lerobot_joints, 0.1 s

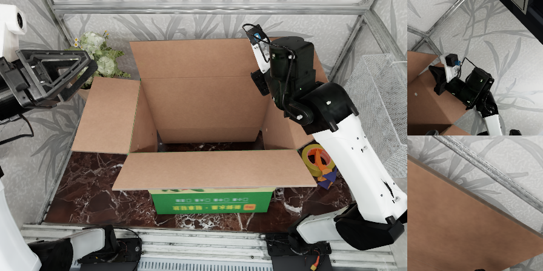R joints 33 79 106 -49 33 -22, 348 -186 474, 95 -3 -30, 14 -84 52, 0. L joints 3 69 127 -46 65 -60, 157 158 639, 46 -88 9, -62 -25 75, 55. Camera -143 -19 878, 56 1 -83, -3 -100 -3
{"right_j1.pos": 33.5, "right_j2.pos": 78.6, "right_j3.pos": 106.4, "right_j4.pos": -48.7, "right_j5.pos": 33.1, "right_j6.pos": -21.7, "right_grip.pos": 0, "left_j1.pos": 2.9, "left_j2.pos": 69.2, "left_j3.pos": 127.5, "left_j4.pos": -45.7, "left_j5.pos": 64.8, "left_j6.pos": -59.7, "left_grip.pos": 59}

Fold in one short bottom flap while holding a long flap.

{"right_j1.pos": 34.2, "right_j2.pos": 76.3, "right_j3.pos": 104.2, "right_j4.pos": -43.8, "right_j5.pos": 35.4, "right_j6.pos": -21.8, "right_grip.pos": 0, "left_j1.pos": -20.2, "left_j2.pos": 58.6, "left_j3.pos": 108.5, "left_j4.pos": -41.7, "left_j5.pos": 42.6, "left_j6.pos": -30.9, "left_grip.pos": 53}
